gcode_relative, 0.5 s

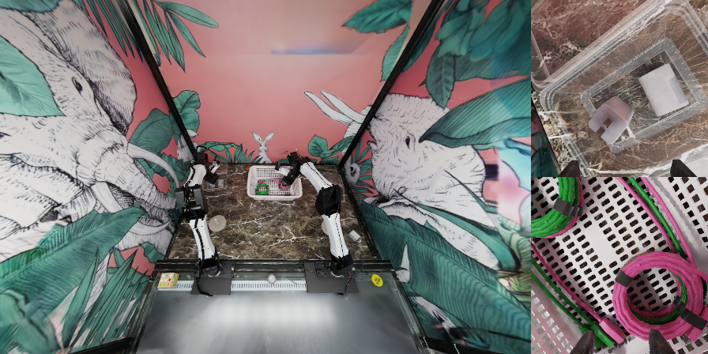R 486 -82 101, 14 31 -94, 84 -54 -5, 38. L 503 412 112, 38 9 -92, -37 -90 -24, 62. Camera -119 63 900, 63 -1 -77, 0 -100 2

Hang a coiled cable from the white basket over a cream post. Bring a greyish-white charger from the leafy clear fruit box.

T1 G91 G1 X-4.1 Y9.4 Z-17.9 A-0.1 B0.3 C0.0 S37.9
T2 G91 G1 X16.6 Y12.5 Z-6.9 A6.8 B8.7 C-15.4 S62.0
